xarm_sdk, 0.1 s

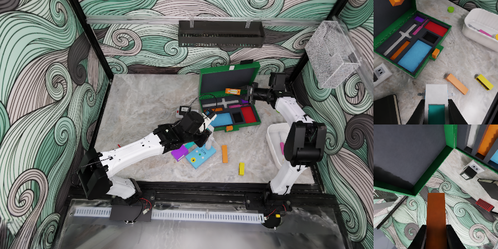R 461 -163 216, 39 86 -34, -75 8 -66, 24. L 245 -20 213, 49 -58 -65, -74 -67 5, 24. Camera -159 45 956, 50 3 -86, 3 -100 -1
right.set_servo_cartesian([461.4, -162.9, 216.4, -117.3, 42.2, -43.4])
right.set_gripper_position(218)
left.set_servo_cartesian([245.2, -20.0, 213.2, 176.0, -49.4, -44.7])
left.set_gripper_position(222)

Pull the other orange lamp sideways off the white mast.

right.set_servo_cartesian([461.6, -162.1, 218.4, -116.8, 41.8, -43.0])
right.set_gripper_position(103)
left.set_servo_cartesian([264.7, -9.8, 218.3, 178.6, -51.5, -30.3])
left.set_gripper_position(101)
